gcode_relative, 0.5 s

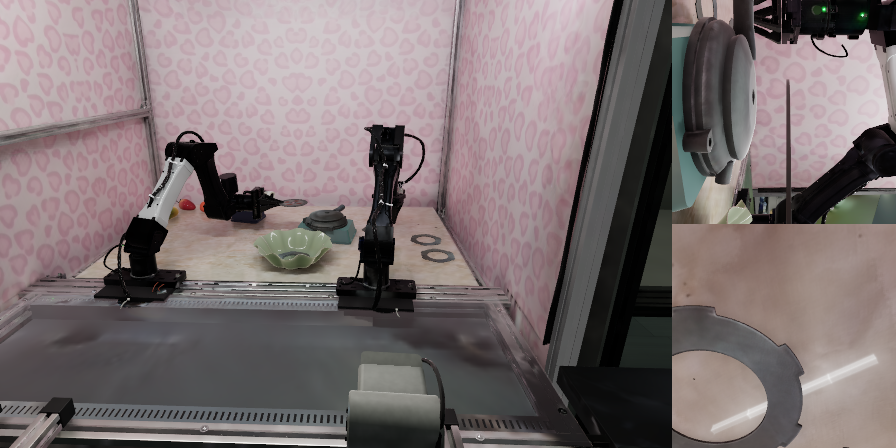R 460 -344 50, 0 0 -100, -43 -90 1, 41. L 405 25 113, -1 -100 2, 2 2 100, 2. Camera -998 -292 536, 94 8 -33, 9 -100 0

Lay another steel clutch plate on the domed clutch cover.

T1 G91 G1 X-1.5 Y-1.1 Z-17.3 A0.0 B0.0 C0.0 S42.1
T2 G91 G1 X0.0 Y0.0 Z0.0 A0.0 B0.0 C0.0 S0.0
